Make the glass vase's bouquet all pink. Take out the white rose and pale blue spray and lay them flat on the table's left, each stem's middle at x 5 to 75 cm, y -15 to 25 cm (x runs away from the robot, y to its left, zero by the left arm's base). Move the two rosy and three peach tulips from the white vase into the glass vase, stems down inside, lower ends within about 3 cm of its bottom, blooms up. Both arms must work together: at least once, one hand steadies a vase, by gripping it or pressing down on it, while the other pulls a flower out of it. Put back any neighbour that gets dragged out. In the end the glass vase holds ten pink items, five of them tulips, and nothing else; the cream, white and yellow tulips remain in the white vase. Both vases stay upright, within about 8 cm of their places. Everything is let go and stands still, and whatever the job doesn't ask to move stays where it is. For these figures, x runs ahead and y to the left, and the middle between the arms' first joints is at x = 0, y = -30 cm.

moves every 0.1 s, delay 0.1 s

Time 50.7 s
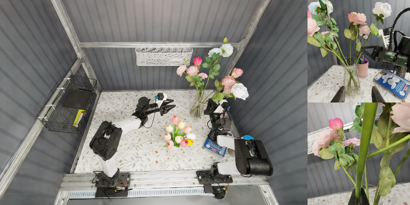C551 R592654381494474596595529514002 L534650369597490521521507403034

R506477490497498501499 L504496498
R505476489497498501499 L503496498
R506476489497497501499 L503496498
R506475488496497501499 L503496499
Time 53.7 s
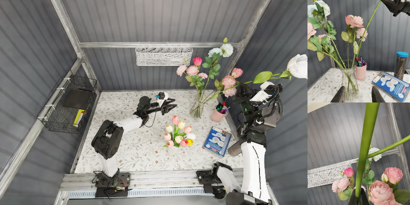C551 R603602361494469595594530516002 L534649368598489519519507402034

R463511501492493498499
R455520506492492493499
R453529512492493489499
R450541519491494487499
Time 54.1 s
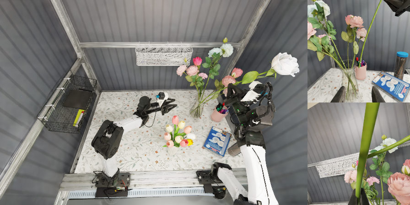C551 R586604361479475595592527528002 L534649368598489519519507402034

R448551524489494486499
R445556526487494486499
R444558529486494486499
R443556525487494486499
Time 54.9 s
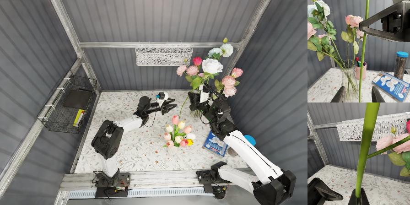C551 R548632372452505588587516546002 L534649368598489519519507402034

R492507502
R498502502
hold
hold
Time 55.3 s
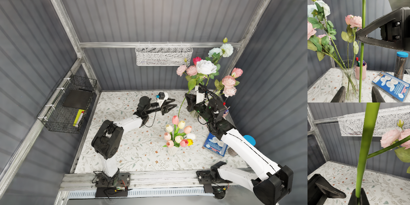C551 R546633372452506587587515547002 L534649368598489519519507402034

hold
hold
hold
hold
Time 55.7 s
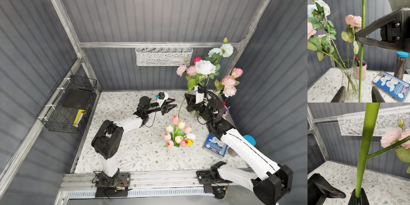C551 R546634372452507588587514547002 L534650368598489519519506402034

hold
R500498500
R500498500
R500498500
R500498500
R500498500
hold
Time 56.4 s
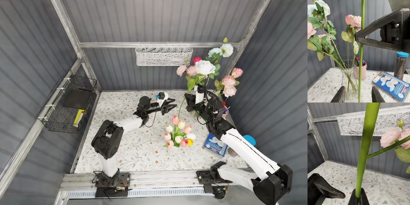C551 R546634372452507588587514546002 L534650368598489519519506402034

hold
hold
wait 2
L503501503500499501500
L506503505499498501500
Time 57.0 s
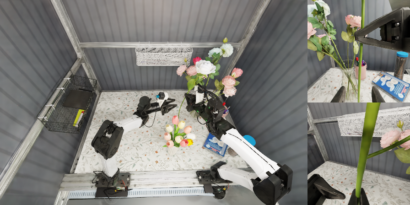C551 R546633372452506588587514547002 L535649368598489519519506402034

L513502507499498501500
L520502507499497502500
L525502509499497502500
L526500509499497501500
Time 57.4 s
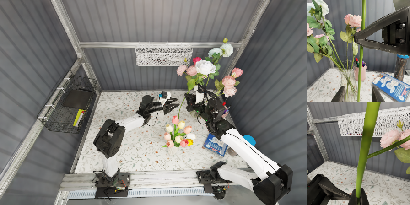C551 R546633372452506588587514547002 L540649369598490518519506402034

L524501509
L522502508500498501500
L516501505501499500500
L511498503
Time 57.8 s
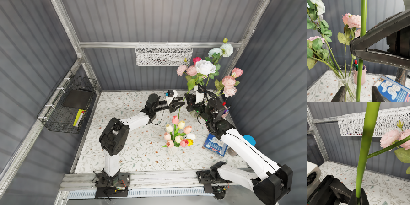C551 R546633372452506588587514547002 L548648370598490517518506402034

L505499503
L502499503
L501501503
L501503503
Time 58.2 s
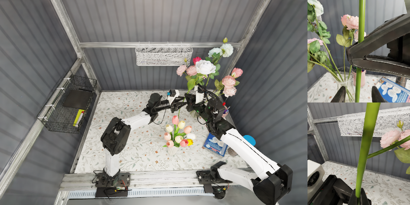C551 R546633372452506588587514547002 L549647370598489517518506402034

L501502503501499500466
L501503503501499500466
L501502503501499500486
L500501502
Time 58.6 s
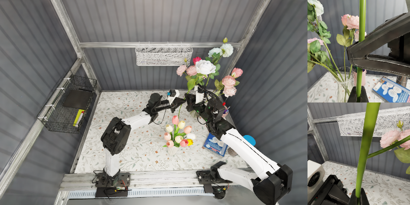C551 R546633372453506588588514546002 L549647371598489517518506402002

L500501502
L500501502
L500501502
L500501502
L500502502
L500501501
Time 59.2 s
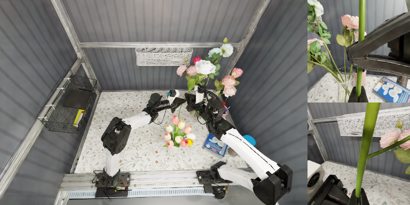C551 R546633372453506588588513546002 L549647371598489517518507402002

hold
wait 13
R500500499500500501529
R500500499500500501529
R500500499500500500520
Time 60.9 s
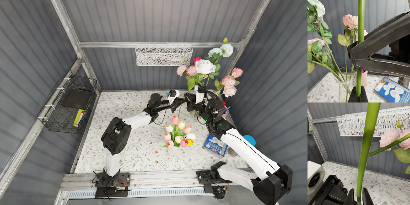C551 R546633372453506588588515546029 L549648372597489521521507403002

L500499495
L500498494501503500499
L500498494501504500499
R503505495499500498500 L500498495501503499499
R505509490497500497500 L500498495
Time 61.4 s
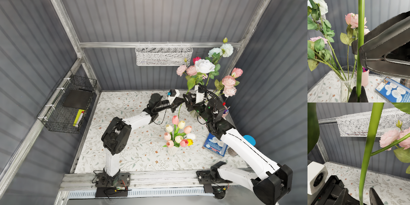C551 R546633372453506588587515546030 L549648372597490520521506402002

R515512480496502497500 L500498496
R522517474494505496500 L500498497
R534523486490511495500 L493507502496496503499
R542525501488518494500 L488515506492490507499
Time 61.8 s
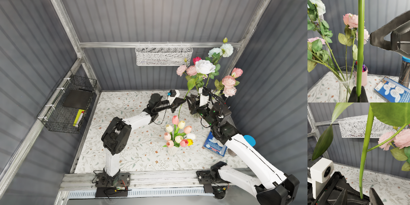C551 R551630364454504589588515545030 L549649371598490519520506402002

R551532526483526492500 L468525504486483513499
R557534541480532491500 L450524500484478517499
R558529549481535491500 L431520495485475519499
R558528551481536492500 L421520496486473521499
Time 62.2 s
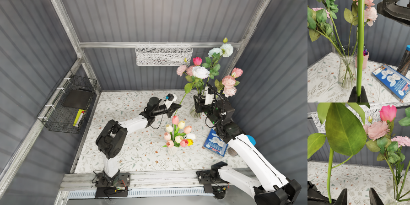C551 R563635372475517595596514522030 L541660369595507530531494405002

R557533550480536492500 L418530494485472523499
R557529548482537492500 L419540492482473525499
R553528545484534492500 L421546488480473525499
R550528543484532492500 L421548486480473525499
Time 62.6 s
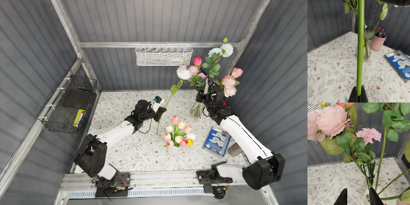C551 R577643391509534594599507488030 L518666366581531550556488418002

R538522534488524494500 L422548482479473525499
R526515526492516496500 L423546480479474525499
R517510511495509497500 L423544479478475524499
R513506503497506498500 L423544477477476523499
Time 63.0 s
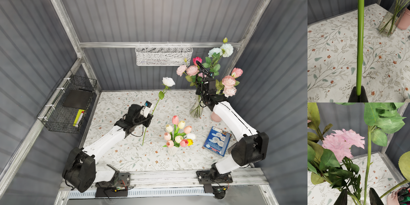C551 R586648404529541586595500468030 L494680361554560559578489439002

R511506500497505498500 L423544475476476522499
R510507500497504499500 L424542473475477520499
R509507500497504499500 L429540474474477518499
R509507500497504499500 L433538476474477517499
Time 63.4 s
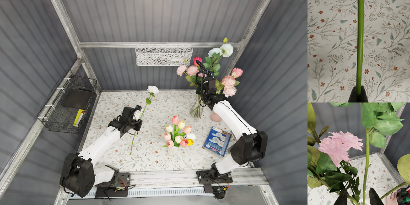C551 R587647404530541586594500467030 L472692357528580552592493461002

R507507500497503499500 L447539482476478515499
R505506500497502499500 L458539489477480513499
R502504500 L475534499485485508499
L486529507493490505499
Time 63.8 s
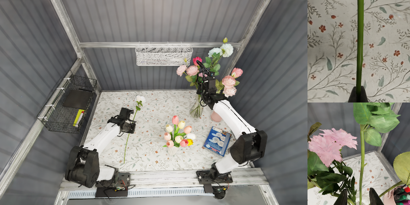C551 R588649404533543584593498464030 L460706353510594533598497480002

L493523507498494503499
L495522504500497502499
L493519497498498503499
L492515493497499503499
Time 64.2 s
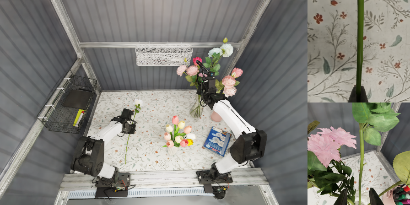C551 R589649404533544584593498464030 L459713354508595531598497483002

L493508495498499503499
L493504496498499503499
L494503497499499503499
L493502497499499503499
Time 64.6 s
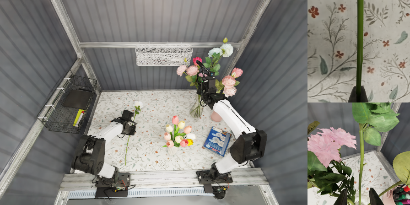C551 R589649404533544584593498464030 L459715353508595530599497483002

L493502497499499503499
L494502497499499503499
L494502497499499503499
L494502498
L495501498
L497501498
L499501498
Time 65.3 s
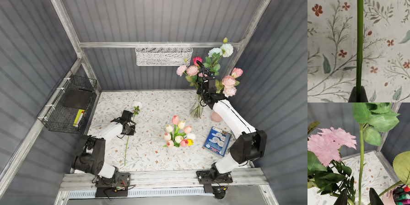C551 R589649404533544584593498464030 L457716353505595530599499484002

hold
hold
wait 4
R502501502501501501500 L501500499499500499527
R504502504502503501500 L501500500500500499527
